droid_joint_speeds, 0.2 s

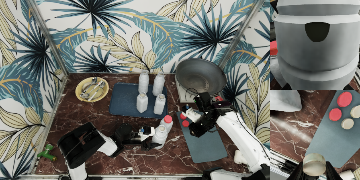R joints 13 73 66 -77 -1 -22, 214 -251 155, 7 4 -100, 57 -82 1, 38. L joints -50 103 28 68 37 7, 187 -71 129, 5 -99 -9, -100 -5 -2, 59. Camera -97 51 884, 61 -1 -79, 0 -100 1

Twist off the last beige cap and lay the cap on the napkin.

[-0.42, 0.26, -0.13, 0.28, 0.02, -0.01, 1.00, 0.29, -0.06, -0.09, 0.07, -0.09, -0.03, 0.80]
